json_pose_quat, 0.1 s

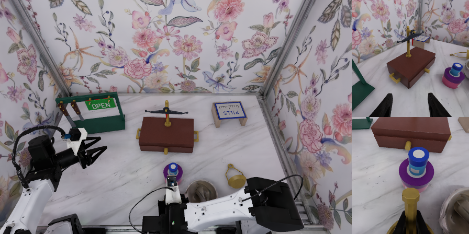R 134 -41 94, 81 8 -58, 10 -100 0, 13. L 275 224 211, 60 -78 -18, -79 -61 1, 48. Camera -144 -53 865, 64 0 -77, -1 -100 0
{"right": {"position": [0.134, -0.041, 0.094], "rotation": [0.023, -0.887, -0.043, -0.458], "gripper": 0.013}, "left": {"position": [0.275, 0.224, 0.211], "rotation": [0.287, 0.691, -0.335, 0.573], "gripper": 0.048}}

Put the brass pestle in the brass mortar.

{"right": {"position": [0.135, -0.040, 0.090], "rotation": [0.019, -0.886, -0.040, -0.461], "gripper": 0.032}, "left": {"rotation": [0.287, 0.691, -0.335, 0.572]}}
